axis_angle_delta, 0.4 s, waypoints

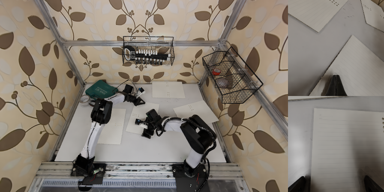R 261 -30 20, 20 52 -83, 97 -22 10, 93. L 500 -25 17, 7 -82 -56, -85 -35 40, 0. Camera -142 -38 884, 64 1 -77, 1 -100 -1

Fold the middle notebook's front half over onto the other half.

right position: 1.8 -0.3 0.1; rotation: -0.93 -0.31 -0.19 1.2; gripper: 9.3
left position: 0.0 0.4 -1.1; rotation: 0.72 0.59 0.36 2.7
